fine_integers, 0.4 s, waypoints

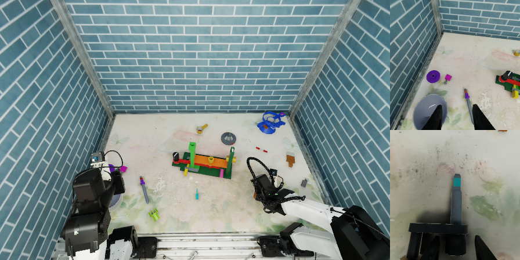R 221 -289 24, 51 -33 -79, -36 -92 15, 42. L 187 341 294, 84 17 -52, 20 -98 1, 38. Camera -126 62 903, 64 -1 -77, -1 -100 1
22088,-28937,2430,27179,-4338,8592,4177,18734,34112,29371,-26478,-2760,-14910,3780

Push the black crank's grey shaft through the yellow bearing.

22063,-28919,2310,27200,-4342,8597,772,18733,34118,29372,-26475,-2762,-14909,3800
